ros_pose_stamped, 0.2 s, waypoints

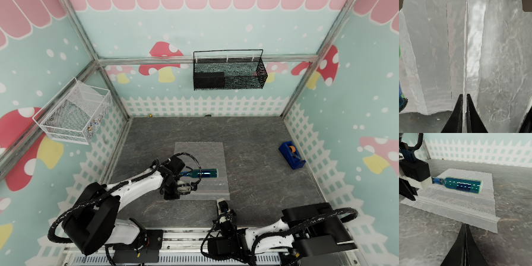R 127 -40 49, 90 25 -34, 28 -96 2, 0. L 188 156 21, 0 -16 -99, -100 0 0, 4. Camera -58 45 796, 63 0 -77, -1 -100 0
right_pose: {position: {x: 0.1267, y: -0.0402, z: 0.0488}, orientation: {x: -0.811, y: -0.121, z: -0.568, w: 0.072}}
right_gripper: {position: 0.0000}
left_pose: {position: {x: 0.1877, y: 0.1557, z: 0.0208}, orientation: {x: 0.705, y: -0.705, z: 0.057, w: 0.058}}
left_gripper: {position: 0.0041}

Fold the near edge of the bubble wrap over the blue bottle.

right_pose: {position: {x: 0.1267, y: -0.0401, z: 0.0486}, orientation: {x: -0.811, y: -0.122, z: -0.567, w: 0.071}}
left_pose: {position: {x: 0.1839, y: 0.1606, z: 0.0169}, orientation: {x: 0.706, y: -0.705, z: 0.041, w: 0.055}}
left_gripper: {position: 0.0000}
